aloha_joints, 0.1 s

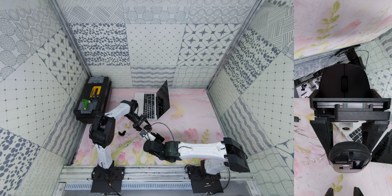R joints 78 87 58 -24 44 8, 187 34 160, 76 30 -58, 60 -67 44, 26. L joints -23 109 79 -69 55 -47, 252 57 123, -40 -74 -54, 62 -65 43, 56. Camera -105 61 907, 63 -1 -78, -1 -100 0
[-0.394, 1.907, 1.377, -1.201, 0.966, -0.818, 0.61, 1.360, 1.511, 1.013, -0.427, 0.767, 0.148, 0.28]

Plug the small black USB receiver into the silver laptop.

[-0.394, 1.907, 1.377, -1.201, 0.966, -0.818, 0.16, 1.345, 1.536, 1.031, -0.386, 0.751, 0.137, 0.28]
